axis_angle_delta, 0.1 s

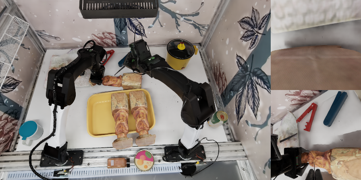R 432 -36 208, 62 40 -68, -12 -80 -58, 1. L 448 145 31, 8 -1 -100, 99 -13 8, 53. Camera -129 -45 883, 50 -3 -86, -4 -100 1

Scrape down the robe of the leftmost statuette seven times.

right position: 0.0 0.2 -0.1; rotation: -0.40 0.83 -0.38 0.4; gripper: 0.0
left rotation: -0.08 -0.95 -0.31 0.1; gripper: 1.2
